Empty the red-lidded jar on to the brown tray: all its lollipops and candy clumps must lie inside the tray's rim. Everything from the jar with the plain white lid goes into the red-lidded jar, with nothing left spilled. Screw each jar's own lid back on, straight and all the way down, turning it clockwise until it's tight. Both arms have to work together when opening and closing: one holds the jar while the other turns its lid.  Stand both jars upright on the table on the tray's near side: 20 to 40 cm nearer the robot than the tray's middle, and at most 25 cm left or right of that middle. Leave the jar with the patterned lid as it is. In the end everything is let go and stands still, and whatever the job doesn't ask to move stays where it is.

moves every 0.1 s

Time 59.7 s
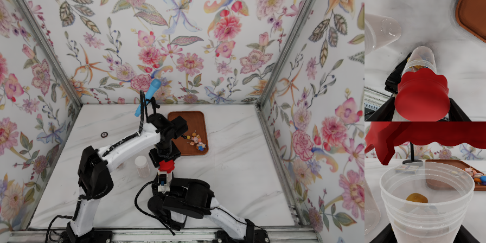C550 R484708353495504600600500505064 L480689348499600500585501552069

L492512497
L495513498
L500510498502501497490
L500511497502501497490
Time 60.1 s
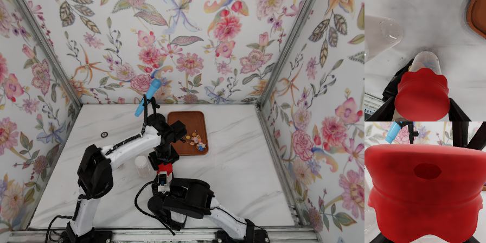C550 R484708353495504600600500505064 L478696348497600499585504553069

L500510497502501497490
L500509497502501497490
L500511497
L500510497
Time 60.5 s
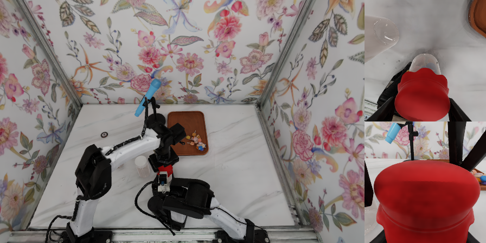C550 R484708353495504600600501505064 L478699348498600500585501553069

L500507497
L500507497
L500507497
L500507497
L500507497
L500507497500506500490
L500507497500511500490
